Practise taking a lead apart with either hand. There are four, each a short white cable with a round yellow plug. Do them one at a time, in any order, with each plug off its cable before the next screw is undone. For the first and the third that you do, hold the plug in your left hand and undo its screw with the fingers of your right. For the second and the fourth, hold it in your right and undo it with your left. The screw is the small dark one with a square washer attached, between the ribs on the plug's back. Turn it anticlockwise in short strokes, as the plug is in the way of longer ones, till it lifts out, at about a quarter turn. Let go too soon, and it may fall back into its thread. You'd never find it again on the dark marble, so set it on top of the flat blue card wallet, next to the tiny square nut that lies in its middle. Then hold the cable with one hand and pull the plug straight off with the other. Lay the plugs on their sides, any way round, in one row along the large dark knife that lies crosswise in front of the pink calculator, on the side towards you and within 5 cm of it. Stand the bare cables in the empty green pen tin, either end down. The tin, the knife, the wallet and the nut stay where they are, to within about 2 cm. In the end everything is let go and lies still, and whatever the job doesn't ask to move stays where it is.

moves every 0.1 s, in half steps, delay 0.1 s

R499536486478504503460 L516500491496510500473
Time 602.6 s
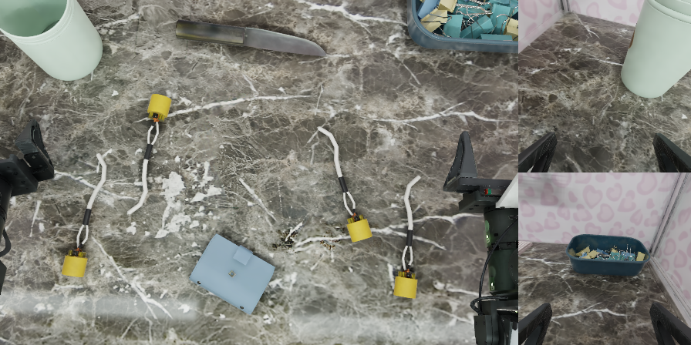C581 R583659283506514599600496495093 L414674289488551585598491519093

R499574470454506504460 L531500485494522500473
R491582442432510507461 L563486467492542502486
R480578423418512508481 L588470452494558502500
R468560409410512510490 L611452437496572504500
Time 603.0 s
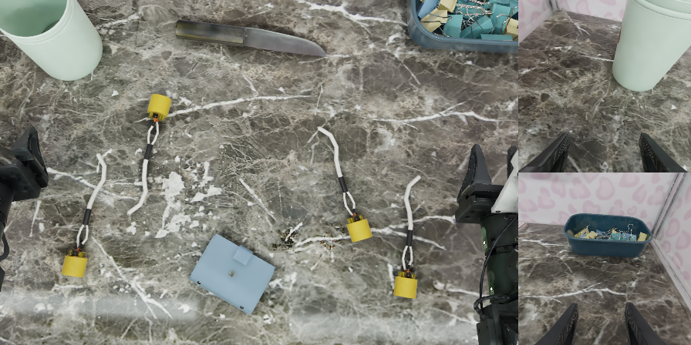C581 R582665279507532595600496494040 L418672287497552585599491509067

R465558400402514511500 L631448428496584504500
R465566392392516511500 L638452421496590506500
R462562384390516511500 L638460417494592506500
R462556382392516511500 L636458421496592506500
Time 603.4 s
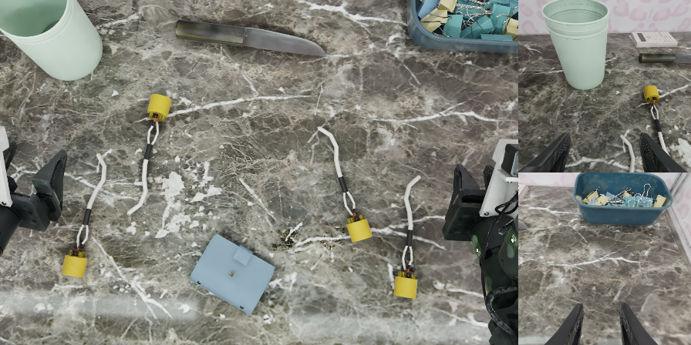C581 R574664272505563578600500493035 L435661278527549583596494472067

R464554380394516509500 L635448426502592506500
R464554384394514509500 L625454434506584504500
R461546388398512509500 L613464439506576504500
R459536404410512510500 L584480452504556502500
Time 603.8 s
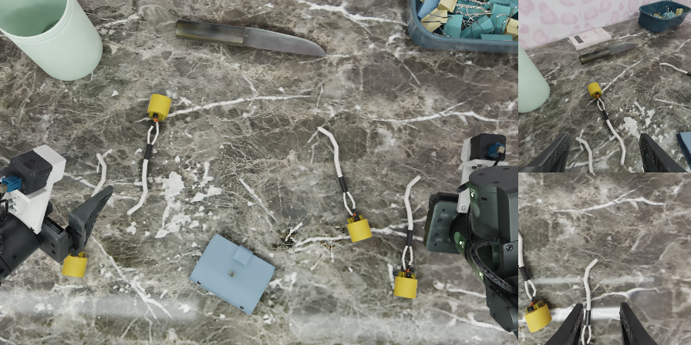C581 R566669261504591541599501489035 L453654270557549566577498436067

R460530414422510510500 L559486467502538502500
R473522433442508507500 L533492480500522500500
R482516451460506504500 L522492489500514500500
R490506464474504501500 L514490493500510498500
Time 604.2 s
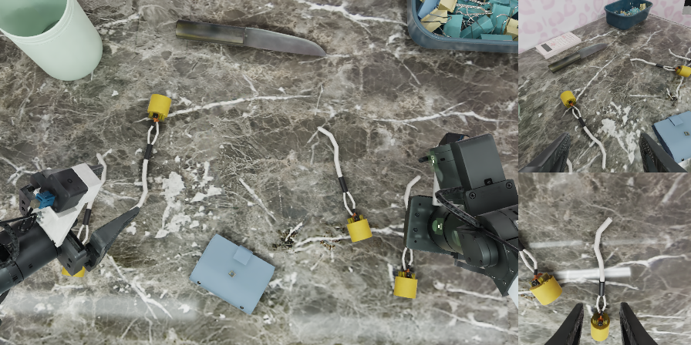C581 R561675254501600509599501485035 L461654265567549556565499424067

R493500474484502501500 L512488495502508498500
R497496478488502501500 L512488495502508498500
R499496480490502500500 L512486495502508498500
R499496482490500498500 L510488498500506498500
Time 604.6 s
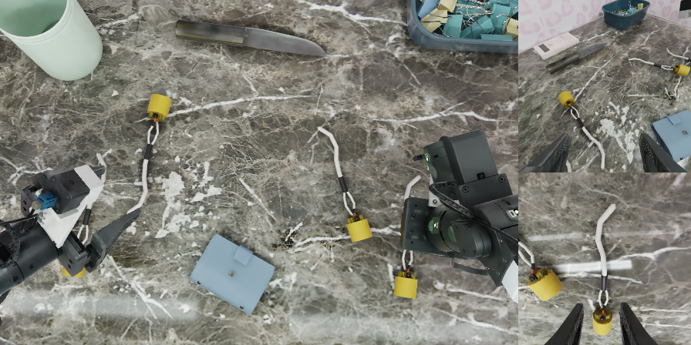C581 R560675253500600504599501484035 L462653265568549555563499423067

R499496484492500498500 L506492498
R499498486492500498500
R499500488 L500504498
R500500492
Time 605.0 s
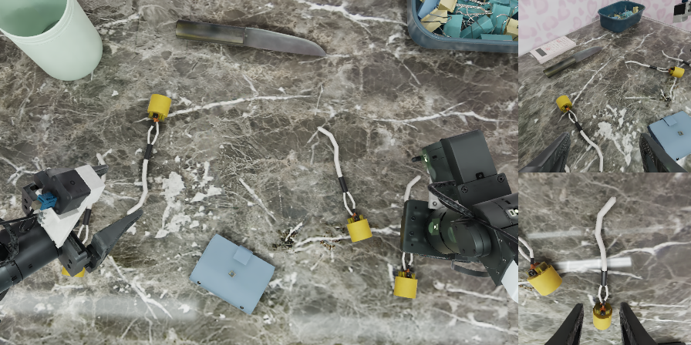C581 R560675251500600501599500484035 L463652264569548553561499421067

hold
hold
hold
hold
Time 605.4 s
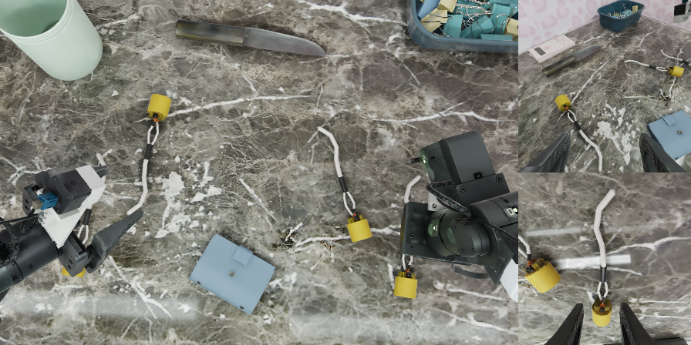C581 R560675250501600499599499484035 L463652264569549553561499421067

R500510502
R500520502
R502538500
R502552498502502500500
R504548496
R502542500
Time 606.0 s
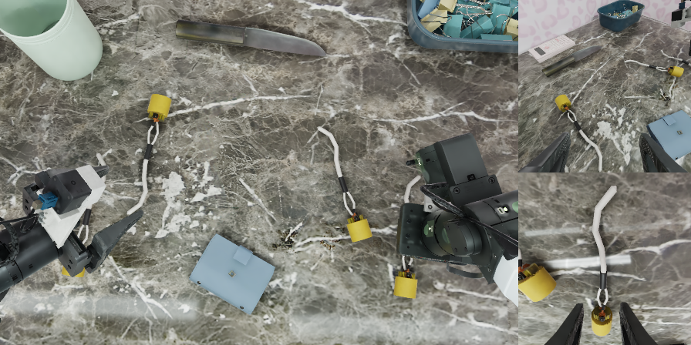C581 R560679250501600498599499484035 L463652264569549553561499421067

R500534504
R500534502
R502532500
R502528500
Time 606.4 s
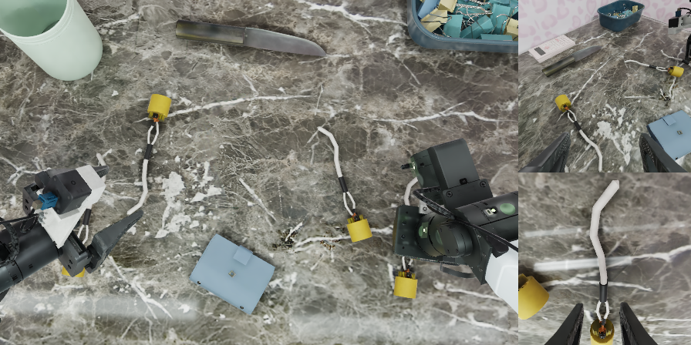C581 R560684250501600499599499483035 L463652264569549553561499421067

R502526500
R502526498
R502528496
R504524496
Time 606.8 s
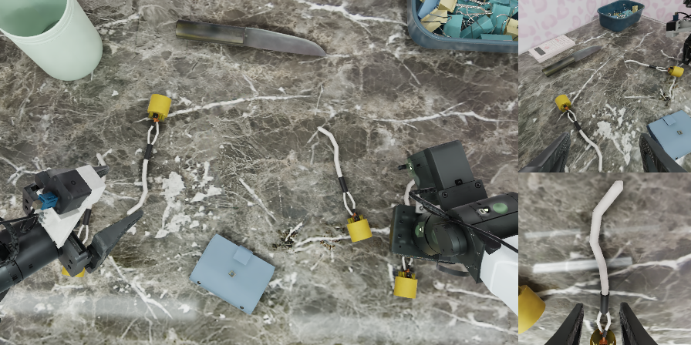C581 R560687250501600500599499483035 L463652264569549553561499421067

R504518496
R502512496
R504510494
R504510494
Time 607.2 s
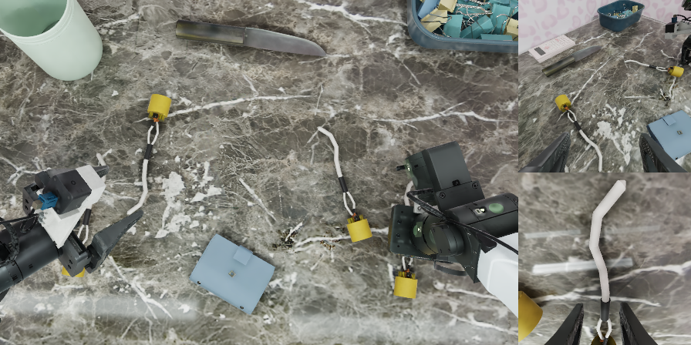C581 R560688251500600500599500483035 L463652264569549553561499421067

R504510492
R504508494
R502504498
hold
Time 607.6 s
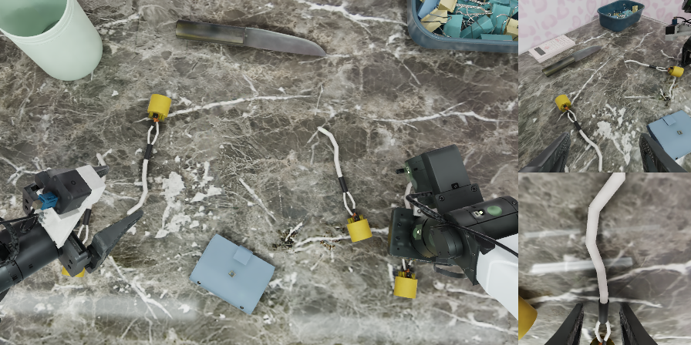C581 R560689250501600500599499483035 L463652264569549553561499421067

hold
hold
hold
hold
R502500500500500500465
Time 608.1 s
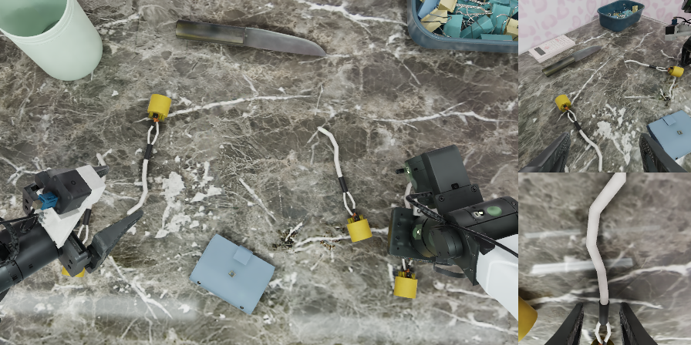C581 R560689250500600500599500483035 L463652264569549553561499421067

R502500500500500500465
R500500500500500500487
R500500500500500500493
R500500500500500500493
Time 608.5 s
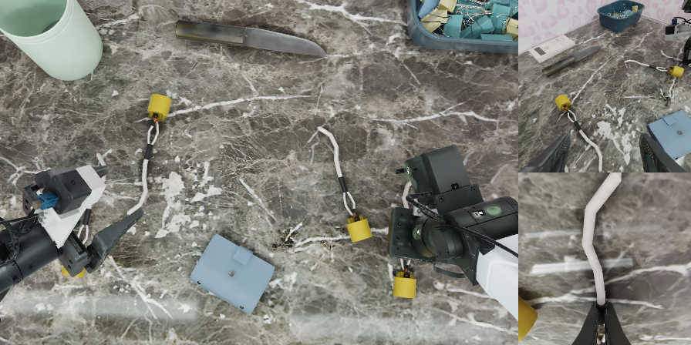C581 R560689250500600500599500483008 L463652264569549553561499421067

R500500500500500500493
R500488496498504500493 L504498506506494502500
R500476492496506502493 L507496512510488504500
R484452501498516504493 L524498507514486503500
R467428516502524508493 L538500500516482503500
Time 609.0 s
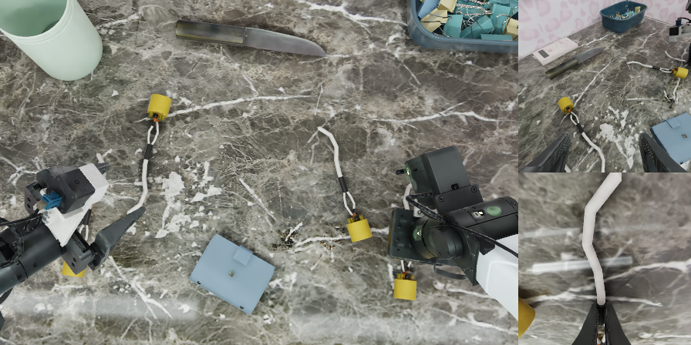C581 R560689249501600498598499482008 L464652265568548556563502422067

R461424526506524508493 L534496500516484503500
R445430531508526510493 L530494503516482501500
R439440529505530512493 L526492505516482501500
R429444533505534512493 L532498498516484499500
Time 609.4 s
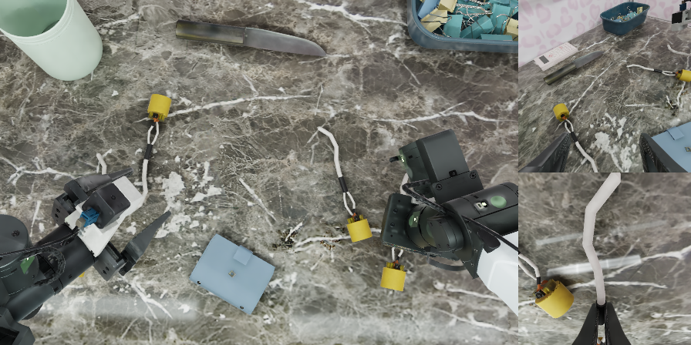C581 R554680253497600502596503472008 L471653264565546561565509424067

R443456531503530512493 L524496501512484499500
R441468531502532510493 L522496501512484499500
R437472531500532510493 L528498501514484499500
R424470540505534512493 L536508494512486499500
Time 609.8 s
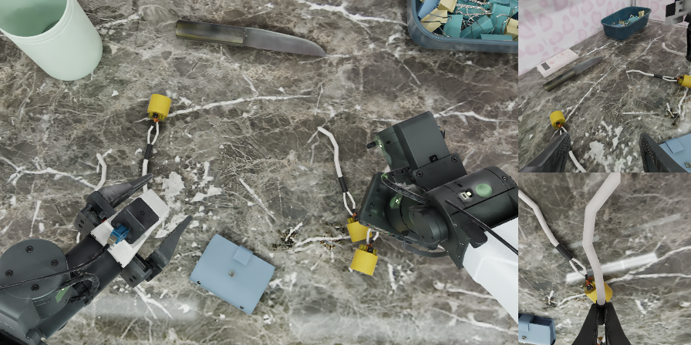C581 R545674259492600506591509459008 L478653262562543566567515427067

R436472537505528512493 L524510497510486500500
R436474537505530512493 L522506499510486500500
R430476543507532512493 L526502501512486499500
R420474548507532512493 L536508494512488499500
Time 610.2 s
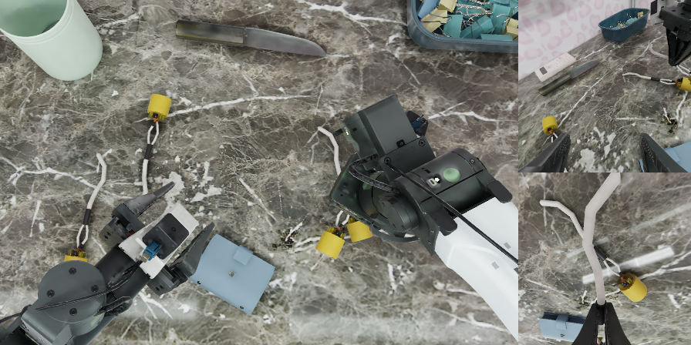C581 R535671264488599509584514448008 L484655260560541569568519429067

R434478539506526510493 L526508497510488500500
R442480537506524510493 L522510495510488500500
R450482534506522510493 L520508497510490498500
R450482534506520510493 L524512493508492498500
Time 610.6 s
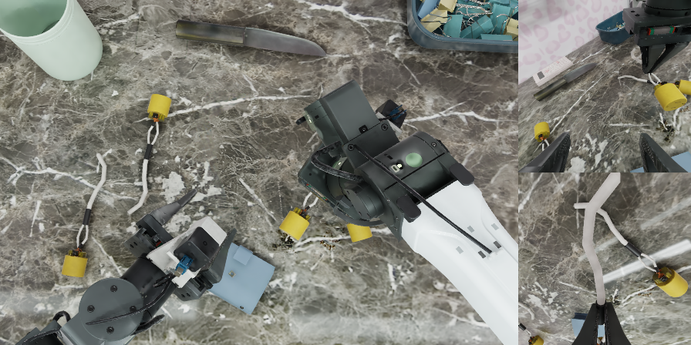C581 R525669269485598512577519439008 L491657258559539571568523431067

R455484530506516508493 L518512493506492500500
R461484526506514506493 L514506495506492498500
R471486521506510506493 L506502498504492498500
R477486519506508504493 L504504498502494498500
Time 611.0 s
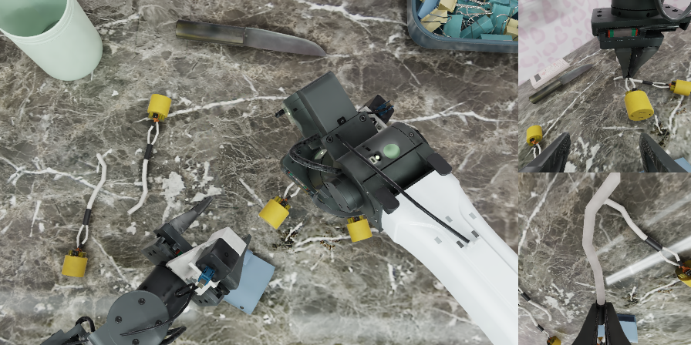C581 R519669272483598513572521434008 L495659257558538572568526432067

R481486519506506504493 L504508496500496500500
R479486521506504504493 L506512494
R477488519506502502493 L508514492498500500500
R477488519506502502493 L508512492
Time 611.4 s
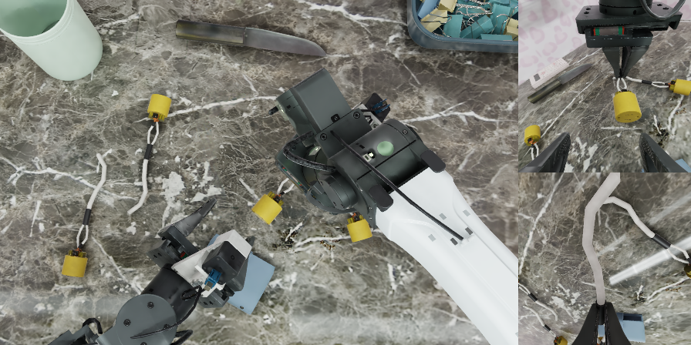C581 R518668273483597514570522432008 L496661256557538573568527432067

R479488517506502502493 L506510492498500500500
R487490515506502502493 L504506494
R491488512506502502493 L500504496
R491490512506502502493 L500504498
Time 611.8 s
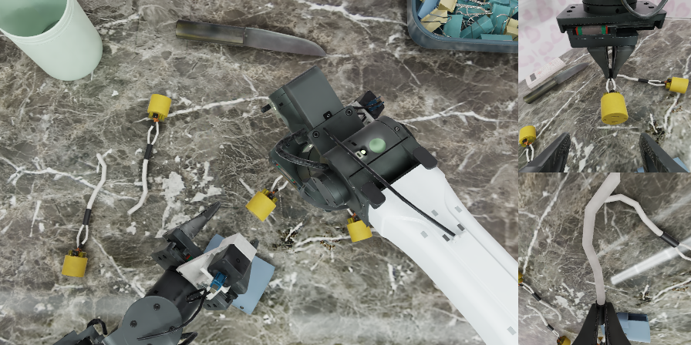C581 R516668274482597514570523432008 L497662255558539572567527431067

R491490512 L500504498
R491490512 L500504498
R493490512
R492492510
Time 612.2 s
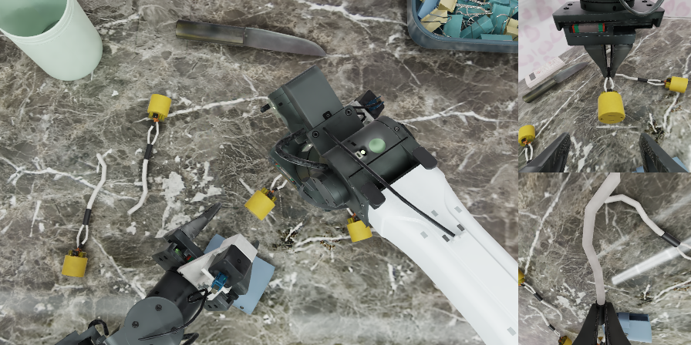C581 R515668274482597515569524432008 L497662255558539572567527431067

R496496506
hold
hold
hold
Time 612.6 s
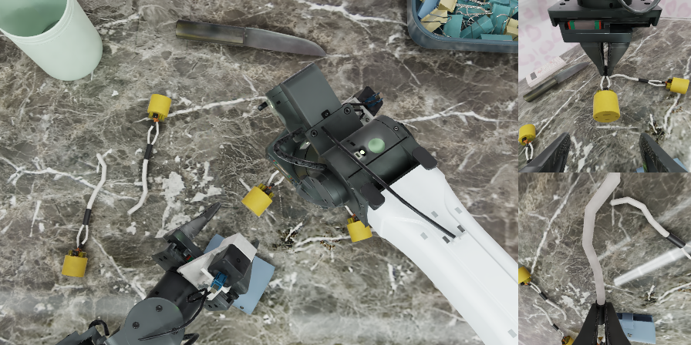C581 R515667275482597517569525432008 L497662255557539572568526432067

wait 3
L504504504500498500500
L508504508502496500500
L517504517502494500500
L523498525504492496500
L523486527504494494500
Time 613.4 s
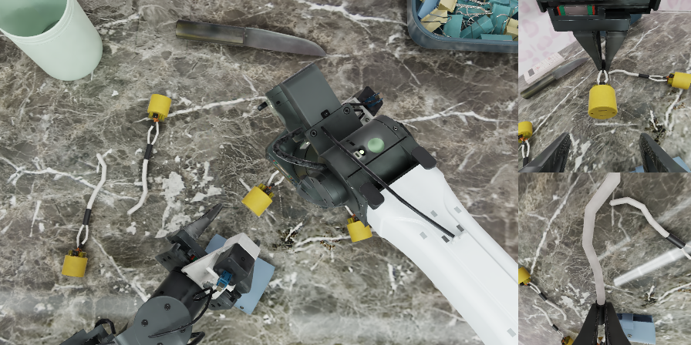C581 R515667275482597517569525432008 L498666256555541573568527432067

L525476527506494492500
L521474525506496492500
L521478525506496494500
L519484523504496494500
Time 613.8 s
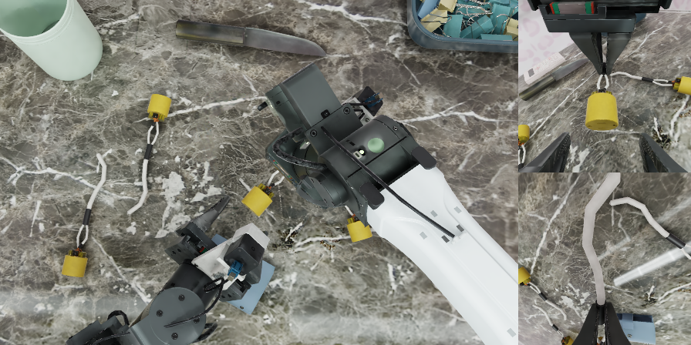C581 R515667275482597517569525432008 L500666258554540574570527434067

L515484521504498494500
L515482521504498494500
L515484523504498494500
L517482523504498494500
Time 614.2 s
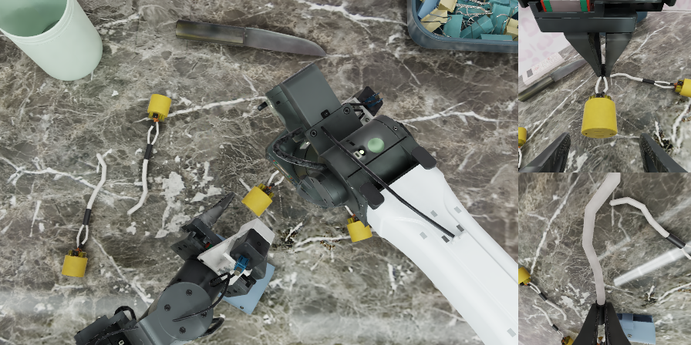C581 R515667275482597517569525432008 L502667259554540574570527434067

L513482519504498496500
L511480516504498496500
L507480514504498496500
L507482514504498496500
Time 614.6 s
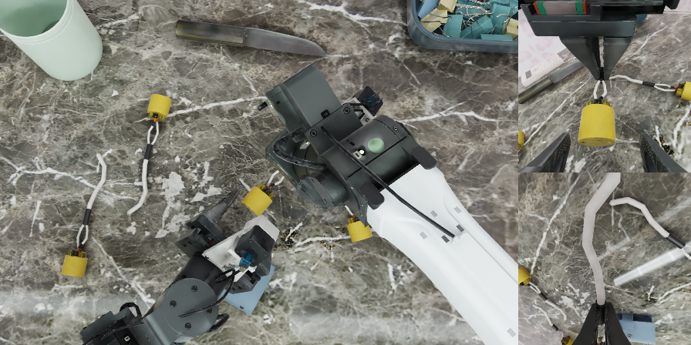C581 R515667275482597517569525432008 L503667260554540574571527435067

L505482514
L505482514
L504484510
L502490508
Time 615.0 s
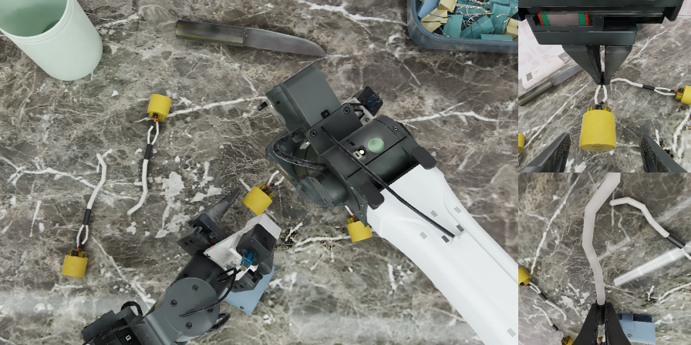C581 R515667275482597517569525432008 L504666261554538575571527435067

L498496506
L498500504
hold
hold
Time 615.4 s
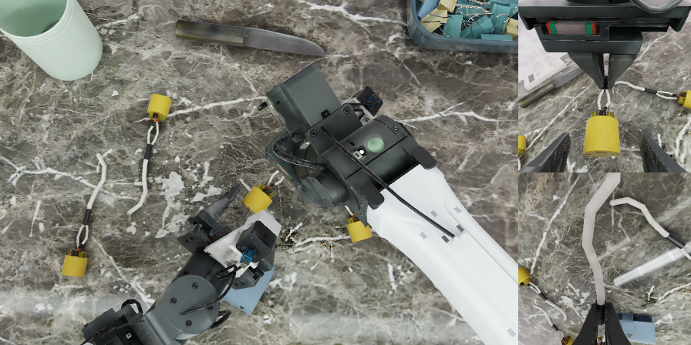C581 R515667275482597517569525432008 L504665262554538575572527435067

hold
L500500500500502500460
L500500498500502500460
L500500498500502500460
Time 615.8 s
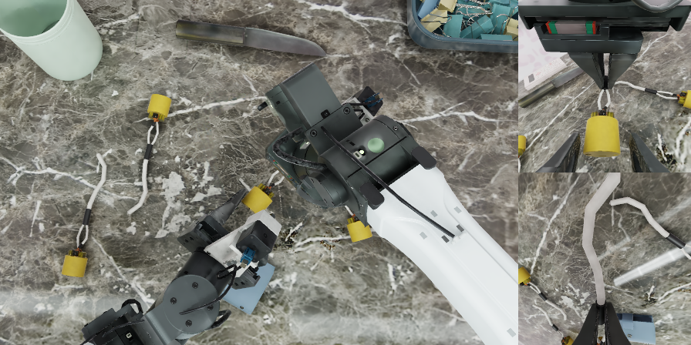C581 R515667275482597517569525432008 L504665262554538576572527436040

L502500498500502500469
L502500498500502500470
L502500498500502500470
hold
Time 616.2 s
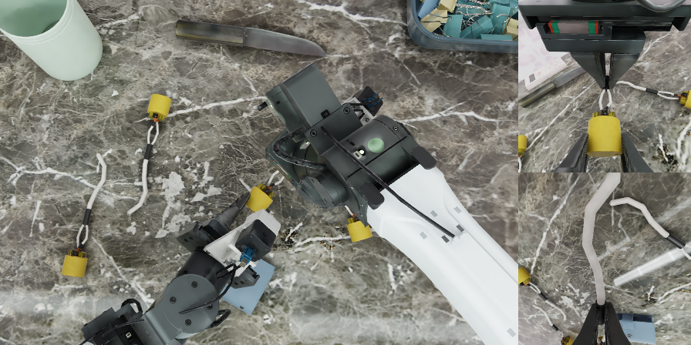C581 R515667275482597517569525432008 L503665262554538576572527436031

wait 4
R500500500500500500514
R500500500500500500510
R500500500500500500508
hold
hold
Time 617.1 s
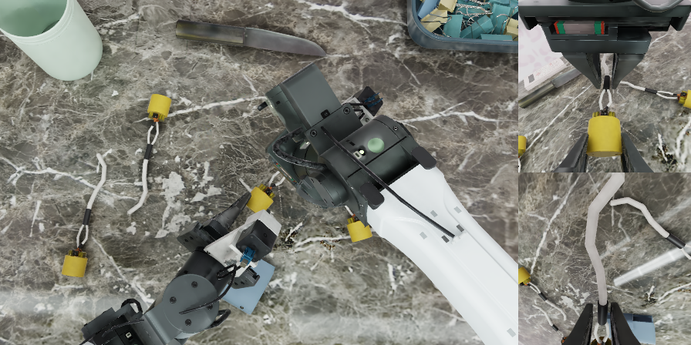C581 R515667275482597517569525432018 L504665262554538575571527435031

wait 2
R506494492496500498500
R509486486492498498500
R513464481486502503500
R515446481482506509500
R509456476477514515500 L504502494504506494490
R507474470471522519500 L508504490507512488490
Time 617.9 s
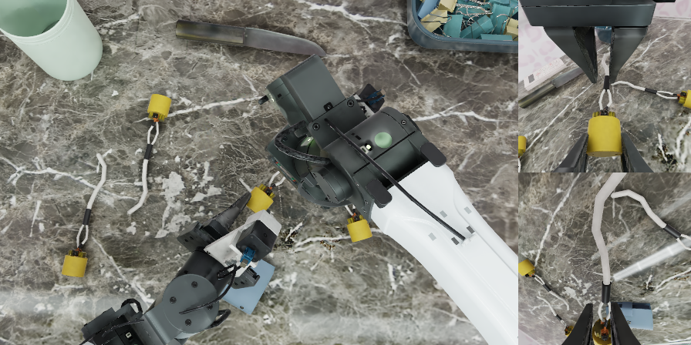C581 R514661274479597514568525431018 L504665262554537575571527435031

R504498462467524520500 L501524486504514490490
R498506460469522519500 L495538486500512496490
R496512462473520515500 L493534488500510498490
R500512468478516511500 L496522490500506498490
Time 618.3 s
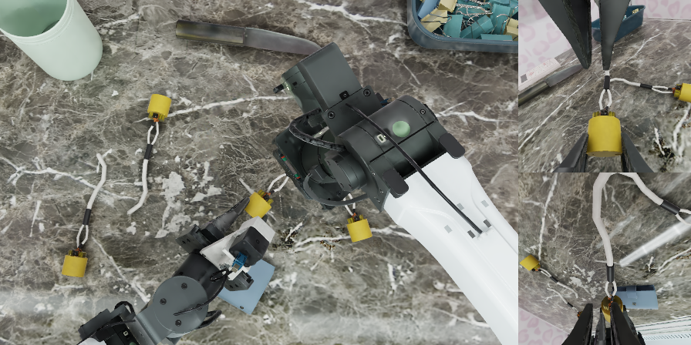C581 R513660271471596504559522422018 L503669261559536573569525432031

R497508472481512513500 L500510492
R495506476483510513500 L500502496
R493504478483508513500 L500500496
R497502482486508511500 L500504494
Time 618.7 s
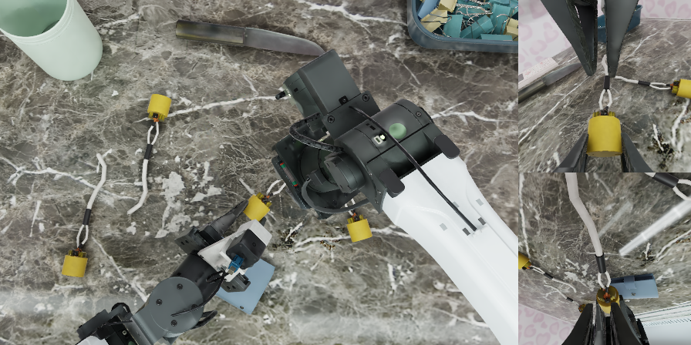C581 R512662267466594497554517418018 L503670260560534572568525431031

R497506484488506507500 L498506494
R499512484492504502500 L498508496
R499514484494504500500 L500506496
R501514482494502500500 L500504498
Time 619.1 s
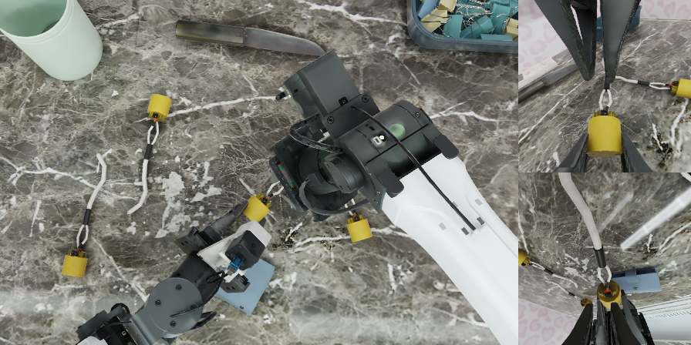C581 R510662266463593495552516416018 L503671260560534572568525431031

R503512484494502500500 L500504498
R503506486 L500504498
R503504488
R503504488
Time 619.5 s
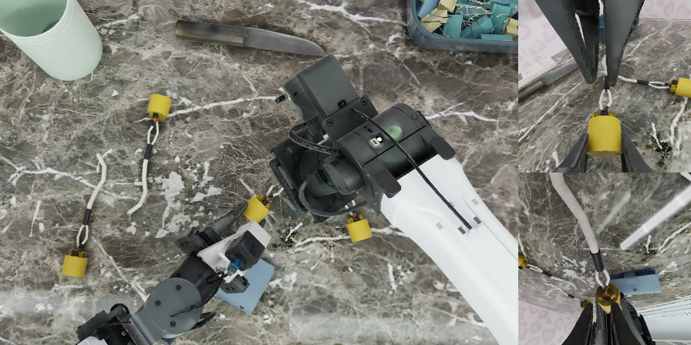C581 R510664266463593495551515415018 L503671260560535572568525431031

R503504488
R503504488
R504502490
R502498492
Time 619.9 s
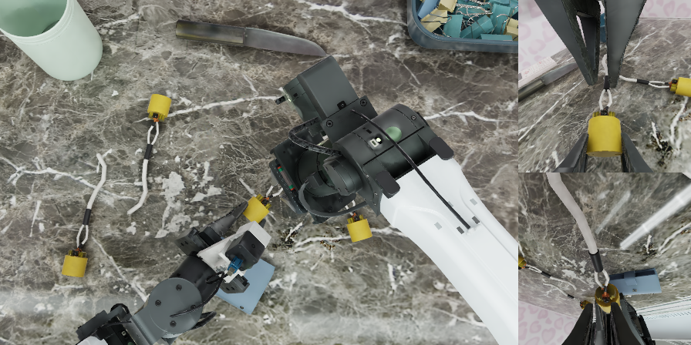C581 R510664266463593494551515415018 L503671260560535572568525431031

R500496496
R500494498
R500494498
R500494498
R500494498
R502496500
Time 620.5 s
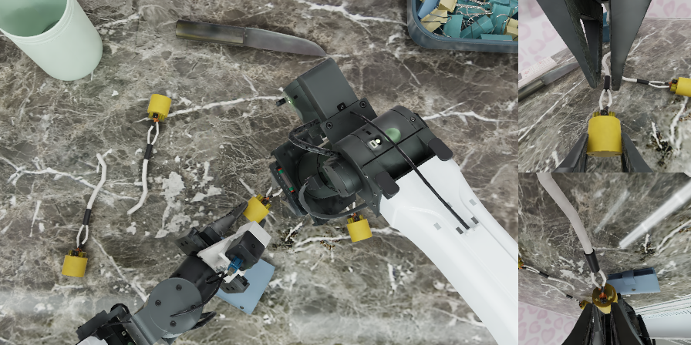C581 R510665265463592493551514415018 L503671260560535572568525431031

R502498500
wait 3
R500504498
R496508496
R492514494
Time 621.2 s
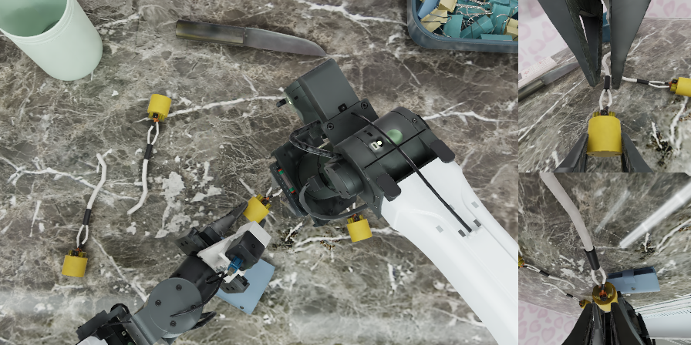C581 R510664265462592493551514415018 L503671260560535572568525431031

R486516497
R486514501
R486512503
R486514505
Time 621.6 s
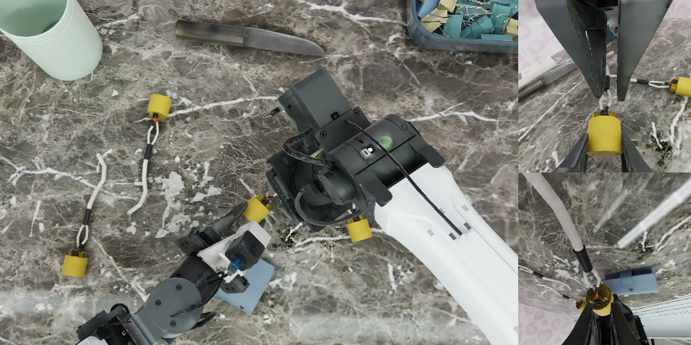C581 R509666263463593492551513415018 L503671260560535572568525431031

R486516503
R484514501
R486514501
R490510502
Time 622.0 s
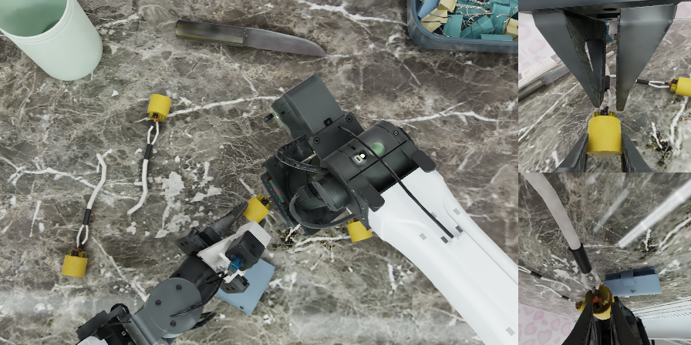C581 R508668262462592492551514415018 L503671260560535572568525431031

R492508506
R496506508
R496506508
R496506506
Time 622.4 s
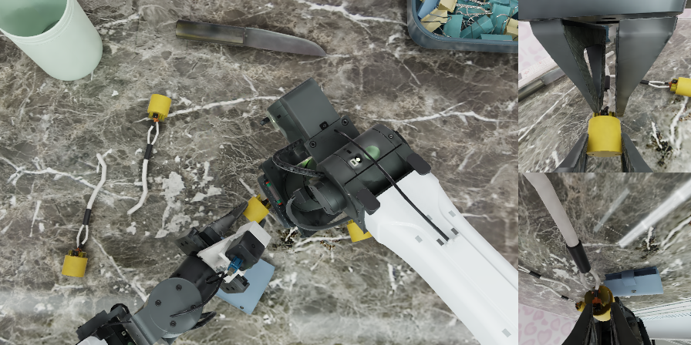C581 R507668262462592492551514415018 L503671260560535572568525431031

R496506506
R498506506
R500506504
R500506504
R500506502
R500506502
R500504500
R500504500
R500504500
R500504500
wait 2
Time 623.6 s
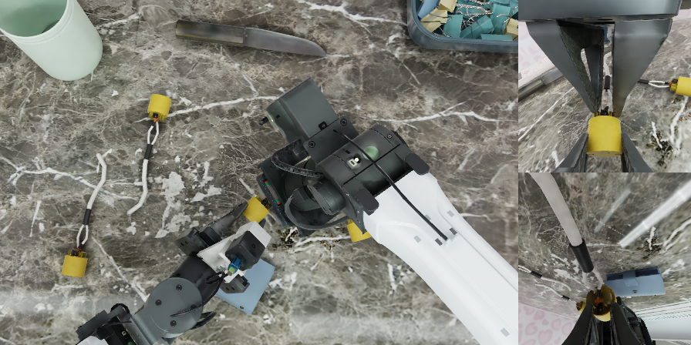C581 R506668262462592493551514415018 L503671260560535572568525431031

hold
hold
R500500502500502500488
R500500502500502500488
L500496502
